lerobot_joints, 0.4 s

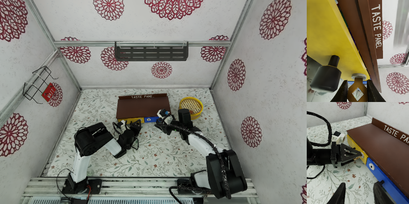R joints 14 76 37 4 -43 -24, 306 -107 168, 43 81 -41, 88 -47 0, 41. L joints -48 122 37 72 -31 -82, 365 24 69, 94 -29 -19, 10 -30 95, 30. Camera -139 -87 894, 64 1 -77, 0 -100 -1
{"right_j1.pos": 13.7, "right_j2.pos": 76.1, "right_j3.pos": 36.7, "right_j4.pos": 4.4, "right_j5.pos": -43.4, "right_j6.pos": -23.8, "right_grip.pos": 44, "left_j1.pos": -48.0, "left_j2.pos": 121.8, "left_j3.pos": 36.8, "left_j4.pos": 71.6, "left_j5.pos": -31.1, "left_j6.pos": -81.9, "left_grip.pos": 32}

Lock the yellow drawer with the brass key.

{"right_j1.pos": 13.7, "right_j2.pos": 76.1, "right_j3.pos": 36.7, "right_j4.pos": 4.4, "right_j5.pos": -43.4, "right_j6.pos": -23.8, "right_grip.pos": 45, "left_j1.pos": -50.1, "left_j2.pos": 115.3, "left_j3.pos": 42.8, "left_j4.pos": 48.4, "left_j5.pos": -38.2, "left_j6.pos": -67.1, "left_grip.pos": 21}
